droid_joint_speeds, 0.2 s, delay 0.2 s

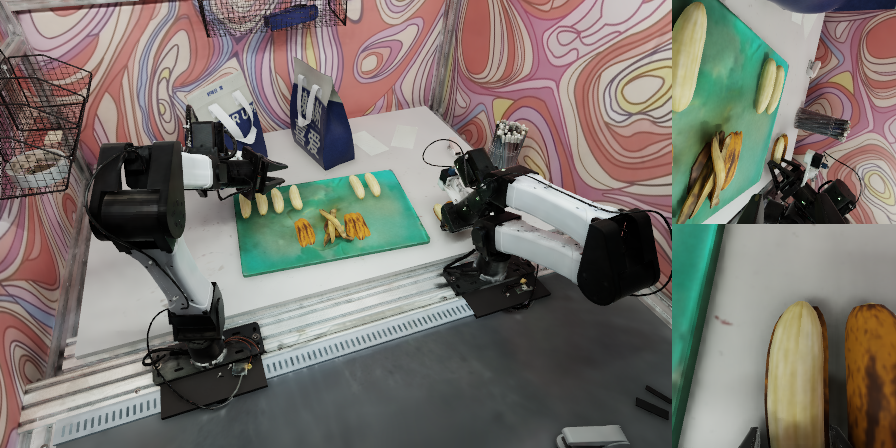R joints 4 24 11 -47 1 1, 153 -298 16, 50 2 -87, 4 -100 0, 39. L joints -17 79 42 1 47 -66, 302 82 159, 31 -86 -40, 22 -34 91, 30. Camera -475 210 709, 70 -23 -67, -32 -95 -1

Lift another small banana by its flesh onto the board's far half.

[-0.02, -0.01, 0.00, 0.00, -0.01, -0.02, 0.57, 0.00, -0.01, -0.01, 0.01, -0.01, -0.01, 0.67]
